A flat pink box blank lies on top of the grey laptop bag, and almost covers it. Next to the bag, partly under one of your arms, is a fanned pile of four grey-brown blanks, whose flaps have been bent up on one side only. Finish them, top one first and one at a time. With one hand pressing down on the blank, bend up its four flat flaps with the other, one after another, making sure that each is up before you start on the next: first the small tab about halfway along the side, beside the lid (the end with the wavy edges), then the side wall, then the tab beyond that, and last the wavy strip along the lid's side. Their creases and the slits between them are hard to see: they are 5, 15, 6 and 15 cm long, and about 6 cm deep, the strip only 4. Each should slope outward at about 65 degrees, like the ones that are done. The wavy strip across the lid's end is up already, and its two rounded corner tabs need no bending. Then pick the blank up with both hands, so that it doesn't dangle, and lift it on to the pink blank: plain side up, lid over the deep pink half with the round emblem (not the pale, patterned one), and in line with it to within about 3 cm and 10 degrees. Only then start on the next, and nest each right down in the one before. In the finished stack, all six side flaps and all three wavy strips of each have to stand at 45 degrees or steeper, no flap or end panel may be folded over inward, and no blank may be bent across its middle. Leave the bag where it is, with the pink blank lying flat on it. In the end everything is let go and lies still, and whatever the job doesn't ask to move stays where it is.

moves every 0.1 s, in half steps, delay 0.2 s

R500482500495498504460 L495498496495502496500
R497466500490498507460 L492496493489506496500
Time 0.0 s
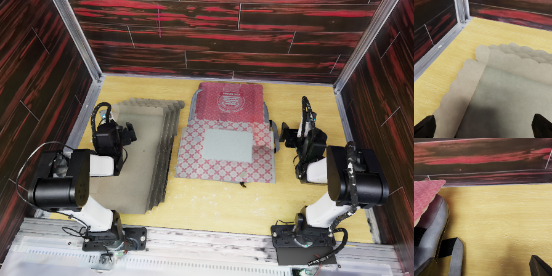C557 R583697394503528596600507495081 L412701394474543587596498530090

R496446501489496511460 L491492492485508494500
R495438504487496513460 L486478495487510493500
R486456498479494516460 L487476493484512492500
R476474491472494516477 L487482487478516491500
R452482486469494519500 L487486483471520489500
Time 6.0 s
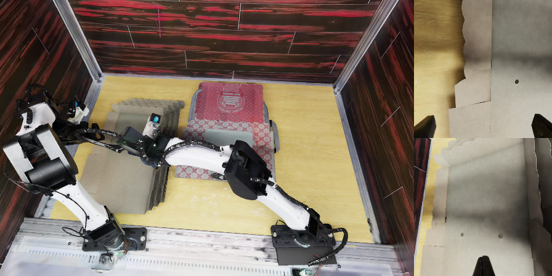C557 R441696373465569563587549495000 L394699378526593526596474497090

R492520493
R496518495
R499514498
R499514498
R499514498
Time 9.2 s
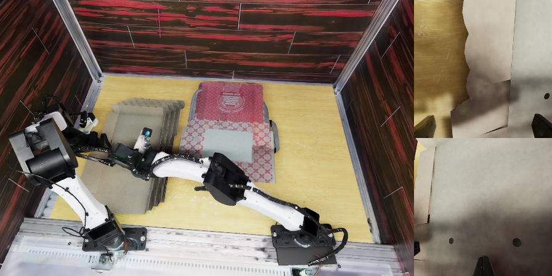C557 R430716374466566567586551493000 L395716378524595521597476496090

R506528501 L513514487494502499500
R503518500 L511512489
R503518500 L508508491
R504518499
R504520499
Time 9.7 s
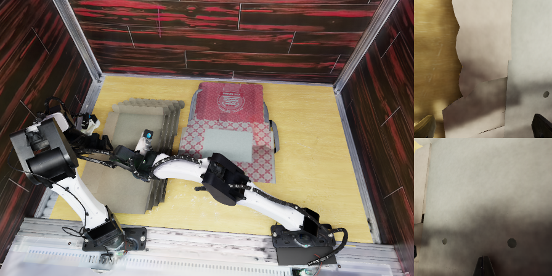C557 R430717374467566567586551493000 L397718377525595518597476496090

R504518499
R504518499
R504516499
R504516499
R503514498
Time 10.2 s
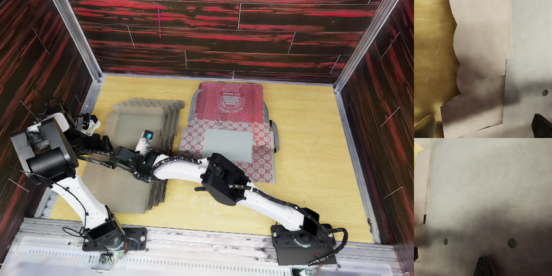C557 R430718374466565568585551493000 L397718377525595518597476496090

R504514495
R504514495
R502514496
R502512496
R502512496
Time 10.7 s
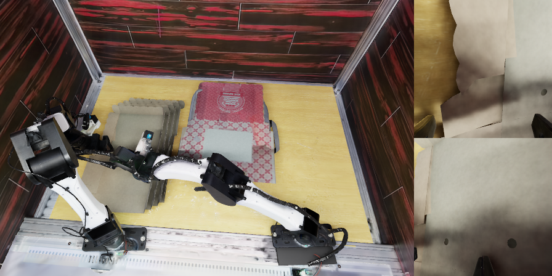C557 R430718374466565568585552493000 L397718377524595518597476496090

R502510496
R502512496
R502510496
R503510498
R503510498
R503508498
R502508496
R500508497
R502506499
R502506499
R502506499
R500506497
R502506499
R502506499
R502506499
R502506499
R502506499
R502506499 L516500501
R502506499 L532500503
R502506499 L535494503
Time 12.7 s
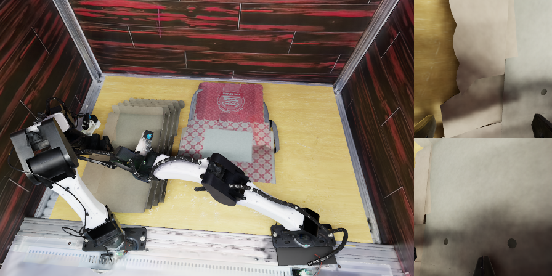C557 R430718374466566568585551493000 L397718377525595518597476496090

R502506499 L526484505
R502506499 L515468503
R502506499 L517456502
R502506499 L527442502501500492500
R502504499 L532432503502500486500
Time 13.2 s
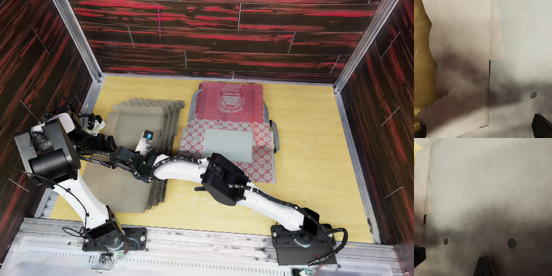C557 R430718374466566568585551493000 L401717377523596518597477497090

R502504499 L540426502501500472500
R502504499 L544424502501500459500
R502504499 L540430502502500453500
R502504499 L534442499501500452500
R502504499 L524464495499502463500
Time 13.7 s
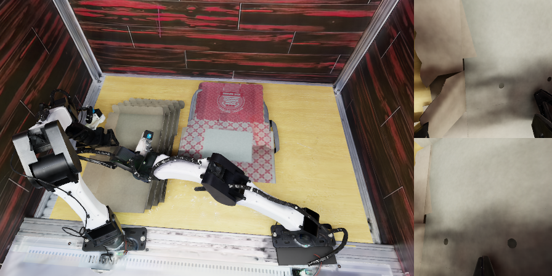C557 R430718374466566568585551493000 L406706378535592518594465496090

R503504500 L520482493497502472500
R502504499 L504474495498504497500
R502504499 L484458499499502516500
R502504499 L480460503501502517500
R503504500 L483468501503500513500
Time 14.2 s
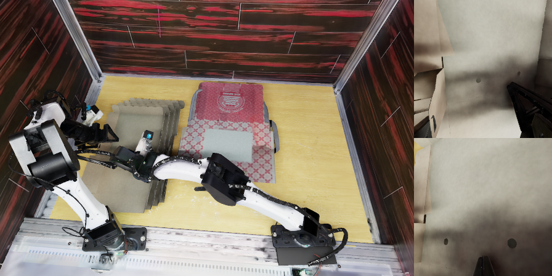C557 R430718374466566568585551493000 L407701377543589517590457497090

R503504500 L493476498500500507500
R502506499 L498482497
R502504499 L499484498
R502504499 L497482500
R502504499 L498484501
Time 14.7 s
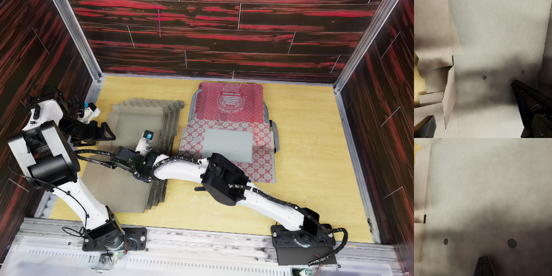C557 R430718374466566568585551493000 L406700377540590517591460497090

R502504499 L500486503
R502504499 L500492500
R502504499 L500498500
R502504499
R502504499
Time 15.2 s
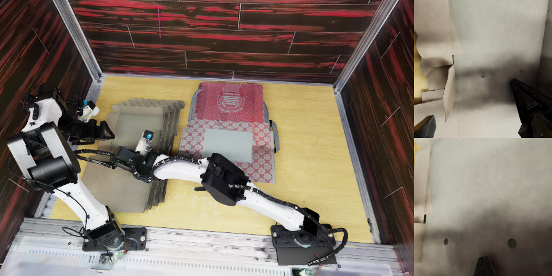C557 R430718374466566568585551493000 L406697377539590518592461497090

R502504499
R502504499
R503504500 L482520499503502513500
R503504500 L464536495503502528500
R502504499 L449556479501502532500
R502504499 L440566465503502530500
R502504499 L453548475504502522500
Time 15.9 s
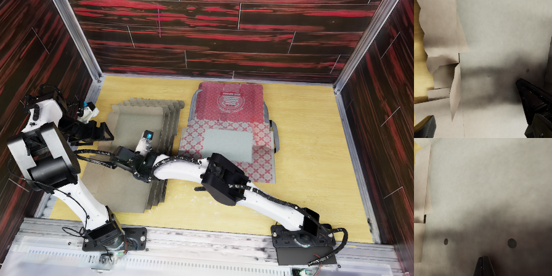C557 R430718374466566568585551493000 L403701376532593517595468497090

R502504499 L450546468505502516500
R502504499 L452544464506504511500
R502504499 L455548454505504506500
R502504499 L473554468504504505500
R502504499 L495556486504506505500
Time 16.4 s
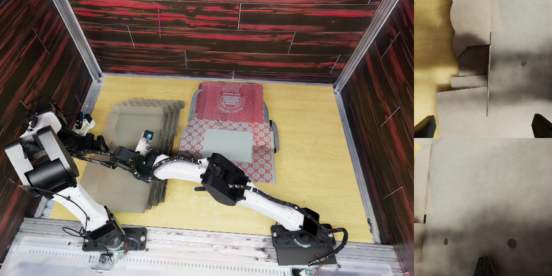C557 R430718374466566568585551493000 L394711367525595517597475498090

R502504499 L504552499504506505500
R503504500 L506550501502504503500
R503504500 L520538500
R502504499 L536532498
R502504499 L539520495
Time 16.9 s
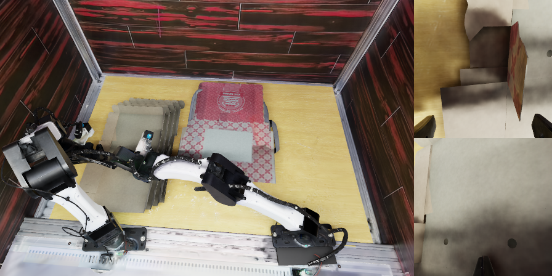C557 R430718374466566568585551493000 L394716366522596519597478496090

R502504499 L529506495
R502504499 L529476498
R502504499 L530458497502502493500
R502504499 L542448496501502492500
R503504500 L551444494500502490500
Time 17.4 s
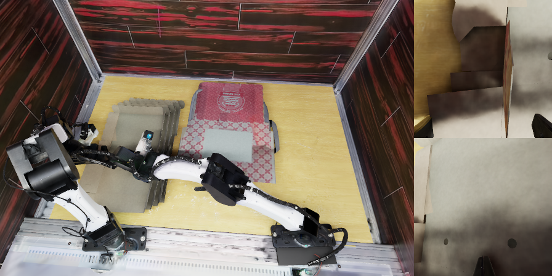C557 R430718374466566568585551493000 L397716366518597519598482496090

R502504499 L560452492499502488500
R502504499 L561462491496502488500
R502504499 L557474489496500488500
R502504499 L550482490497498490500
R502504499 L527480492498496491500
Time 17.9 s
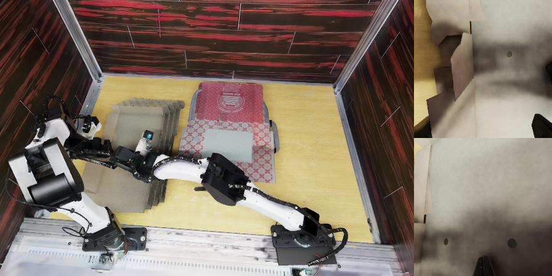C557 R430718374466566568585551493000 L405706366520596519598481493090

R502504499 L511480494497496492500
R503504500 L490466497498498494500
R503504500 L476448501500498493500
R502504499 L480460500500498493500
R502504499 L492484493497500492500
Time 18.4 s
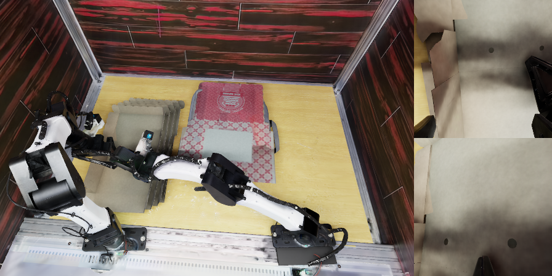C557 R430718374466566568585551493000 L406699366520596519598480495090

R502504499 L509508488494504492500
R502504499 L510514490494504492500
R502504499 L508512497497504492500
R502504499 L506512498498502494500
R502504499 L506512498498502494500
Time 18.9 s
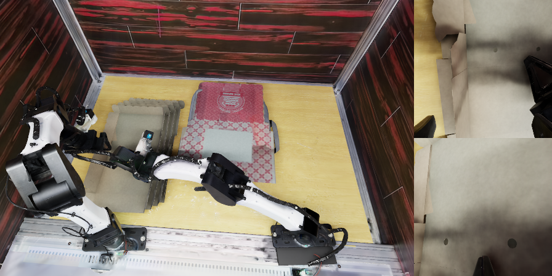C557 R430718374466566568585551493000 L404695365521596519598480495090

R502504499 L503510498
R502504499 L502508499
R502504499 L500508497
R502504499 L500506497
R502504499 L500504497
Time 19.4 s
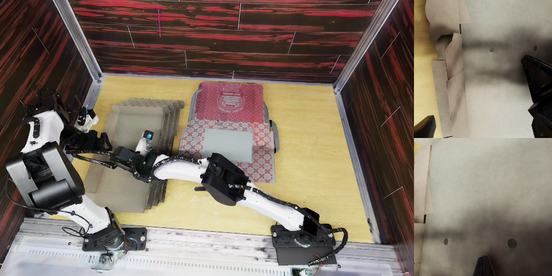C557 R430718374466566568585551493000 L405696366523596518597477494090

R502504499
R503504500
R503504500
R502506499 L481514482502500509500
R502508499 L462528461501500517500
R502508499 L447536444502500526500
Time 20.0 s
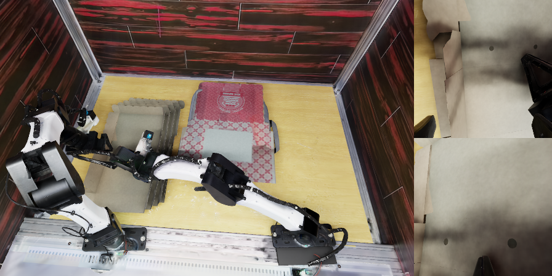C557 R430718374466566568585551493000 L405697365524596518597477495090

R502508499 L454516462507502525500
R502508499 L458506462509504521500
R502508499 L461506452508506517500
R502508499 L463514428504504512500
R502508499 L473508448503506510500
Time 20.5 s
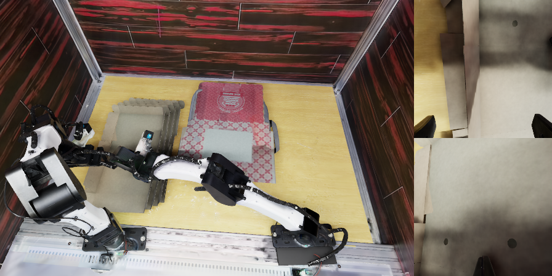C557 R430718374466566568585551493000 L399705354518597518598483497090

R503508500 L477506447503508510500
R503508500 L476508443503508510500
R502508499 L476512423502506509500
R502508499 L481506442502506509500
R502508499 L483506442500510507500
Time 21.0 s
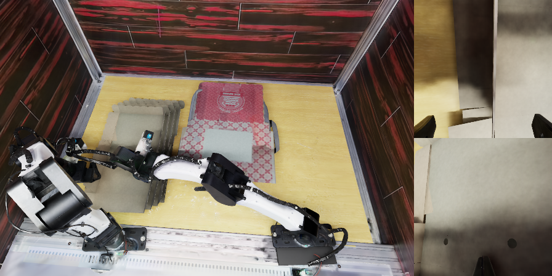C557 R430718374466566568585552493000 L394709341516597519599485498090

R502508499 L481510436500510507500
R502508499 L480516417499508506500
R502508499 L487510440499508506500
R502508499 L499518468499512506500
R502508499 L510530490499512506500
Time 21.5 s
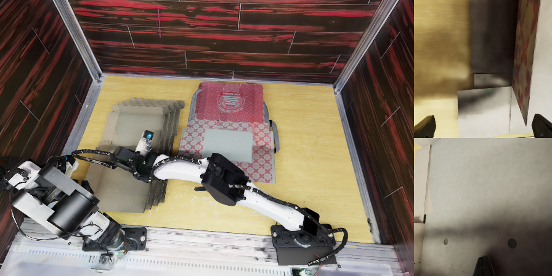C557 R430718374466566568585552493000 L389712327514597520599486499090

R502508499 L511536494499508506500
R503508500 L506534498499506506500
R502508499 L510518503500504507500
R502508499 L522508503499504506500
R502508499 L526498501499504506500
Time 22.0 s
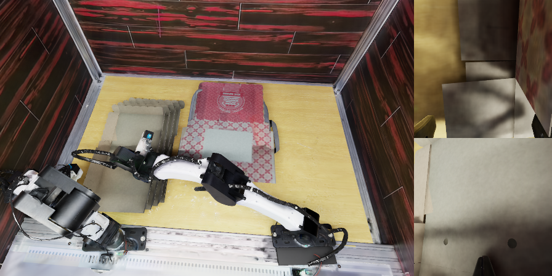C557 R430718374466566568585552493000 L392718325515597520599486496090

R503508500 L520486500
R503508500 L513464497
R502508499 L515446496
R502508499 L524434495
R502508499 L534428494496498498500
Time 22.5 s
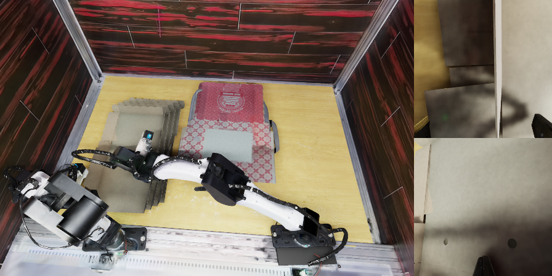C557 R430718374466565568585552493000 L396715326512597522599489493090

R502508499 L544436492495498496500
R502508499 L551444488494496495500
R502508499 L552458486492496493500
R502508499 L549468485492496493500
R502508499 L530472487492496493500
